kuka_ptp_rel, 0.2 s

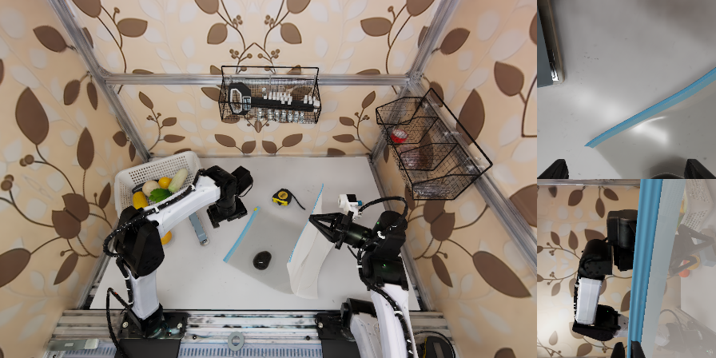R joints -9 38 33 -1 -73 84, 208 -176 314, 44 90 -3, -1 -3 -100, 4. L joints -38 112 99 -77 -6 -67, 305 90 134, 7 9 -99, 47 -88 -4, 73. Camera -114 -57 882, 63 1 -78, 0 -100 -1

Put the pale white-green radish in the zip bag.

R: GRIP(0.8)
L: PTP_REL {A1 3.50, A2 -0.02, A3 1.54, A4 0.06, A5 -1.01, A6 7.22}
L: GRIP(72.2)
